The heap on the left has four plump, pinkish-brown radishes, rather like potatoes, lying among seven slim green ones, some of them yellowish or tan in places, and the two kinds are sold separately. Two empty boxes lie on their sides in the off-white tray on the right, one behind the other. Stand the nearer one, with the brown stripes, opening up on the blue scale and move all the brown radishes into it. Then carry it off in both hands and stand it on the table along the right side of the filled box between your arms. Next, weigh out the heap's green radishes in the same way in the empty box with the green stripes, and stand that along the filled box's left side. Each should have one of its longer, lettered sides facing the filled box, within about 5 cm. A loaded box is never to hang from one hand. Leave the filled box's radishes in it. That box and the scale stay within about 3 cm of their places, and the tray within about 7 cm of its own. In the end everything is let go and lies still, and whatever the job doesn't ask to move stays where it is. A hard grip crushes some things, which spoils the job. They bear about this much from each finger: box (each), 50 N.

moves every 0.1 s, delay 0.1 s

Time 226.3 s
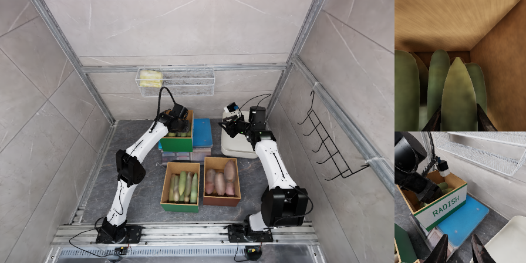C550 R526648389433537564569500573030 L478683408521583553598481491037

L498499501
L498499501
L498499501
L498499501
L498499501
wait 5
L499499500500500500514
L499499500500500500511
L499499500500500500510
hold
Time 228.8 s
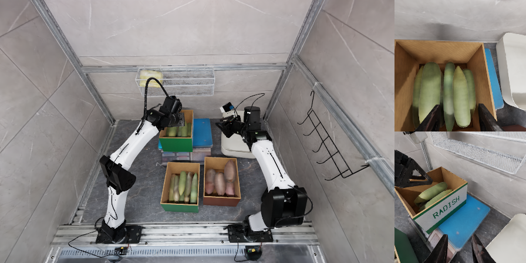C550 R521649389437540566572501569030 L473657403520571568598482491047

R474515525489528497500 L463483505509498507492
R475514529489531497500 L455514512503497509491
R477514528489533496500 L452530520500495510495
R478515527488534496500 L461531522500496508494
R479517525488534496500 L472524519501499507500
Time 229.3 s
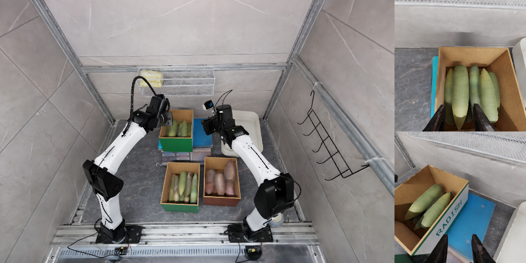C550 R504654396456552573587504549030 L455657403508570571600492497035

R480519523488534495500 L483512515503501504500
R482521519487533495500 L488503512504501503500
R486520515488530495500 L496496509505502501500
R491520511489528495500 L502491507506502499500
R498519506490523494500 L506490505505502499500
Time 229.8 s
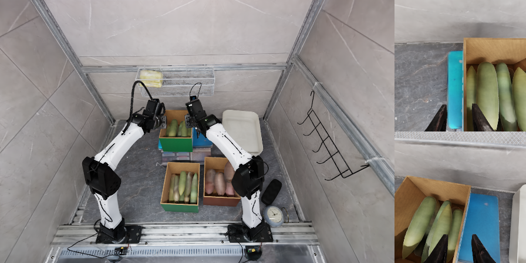C550 R489658406482563576598506518030 L446665406500573569600500500032

R501517503491519494500 L507490505505502498500
R506515498493514494500 L507491505504502498500
R509513495495509495500 L507491505504502498500
R510512493496506495500 L506492504503502499500
R507509496498504496500 L506493502503502499500
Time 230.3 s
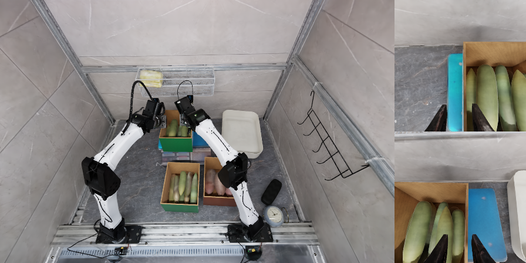C550 R487661408496568573600504502030 L446664407501571571600499499032

R505506497499504497500 L505495501
R504505498499503497500 L504496501
R503503498500502498500 L502498500
R501502499
hold
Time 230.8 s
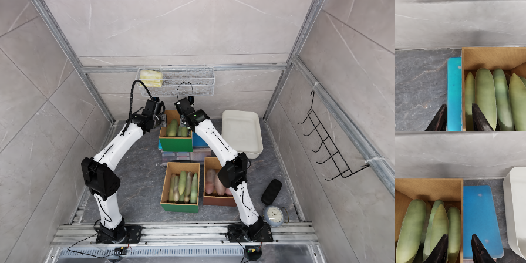C550 R489664407500570571600501499030 L446663408502569572600499499032

R500496501
R499496501
R499496501
R499496501
R499496501
R499496501
R499497500
R499497500
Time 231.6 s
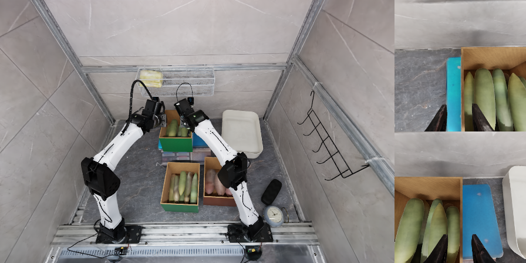C550 R489663407500569572600501499030 L447663408502569572600499498032

R500497500
R500498499
R500498499
R500498499
hold
R500498499
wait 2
R500507500 L500510500499500500495
R500516501 L501518500499500500495
R500524503500500500494 L503526501499500500494
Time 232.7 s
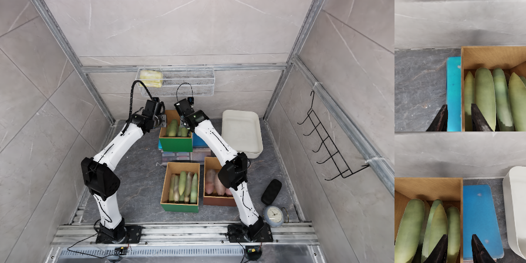C550 R489665407501570572600500499030 L446665408502570571600499498028

R499527506500500500494 L504527503
R498524508501500501494 L505522505502500499495
R499521508 L506517505504500498500
R499510507503500502500 L506506505504500498500
R500501506503500502500 L504502504503500498500
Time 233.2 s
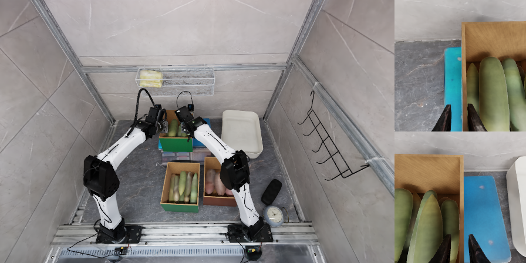C550 R489675407502571570600499499023 L447675407502571570600499498022

R500499505502501502494 L503503503501500499494
R501500504501501501494 L502503503501500500494
R502502502500500501490 L502504502500500500490
R502502502500500500491 L501504501500499500491
R502503502500500500493 L501505500499499500493
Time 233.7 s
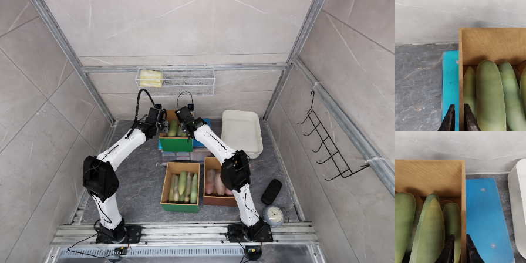C550 R489675408501569572600501498009 L448674408503569573600498497007

R500503501 L499505500
R500503501 L498506500
R499503501 L499506500
R499503501 L499505500
R498503500 L499505500
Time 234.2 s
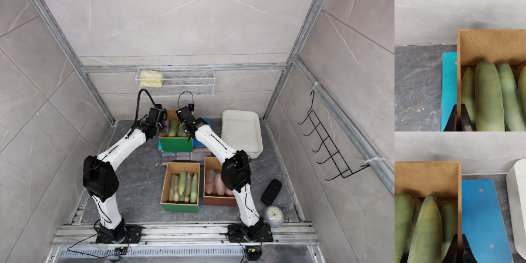C550 R489675408501569573600501498004 L448674408503569573600498498004

R498503500 L499505500
R498503500 L499505500
R499503500 L499505500
R499503500 L499505500
R500503500 L500505499
R500503500 L500505500
R500503500 L500505500
R499503500 L500504500
R499503500 L500504500
R500503500 L500504499
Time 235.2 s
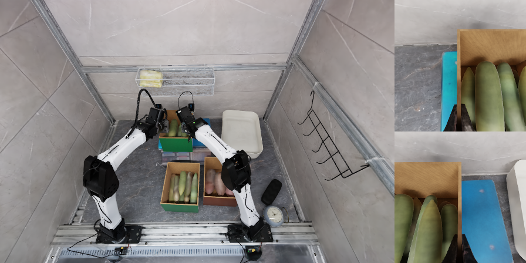C550 R489674408501568573600501498004 L448674408503569573600498498004

R500503500 L500504499
R500503500 L500504499
R500503500 L500504500
R500502500 L500504499
R500502500 L500504499
R500503500 L500504499
R500502500 L500504499
R500502500 L501504499
R500502500 L501504499
R500502500 L501504499
R500502500 L501504499
R500502500499500500496 L500504499499501500496
R500502500 L500504499
R500502500 L501504499
